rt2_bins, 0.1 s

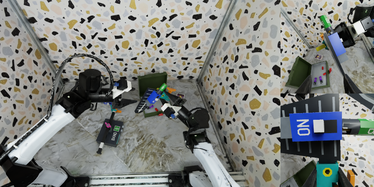R 297 -177 362, 72 66 21, 29 -57 77, 34. L 270 -33 407, 22 -93 -29, -94 -12 -31, 50. Camera -119 -55 884, 64 -2 -77, -3 -100 0

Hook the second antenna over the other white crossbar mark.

0 133 131 125 127 125 122 255 130 125 126 128 135 132 117
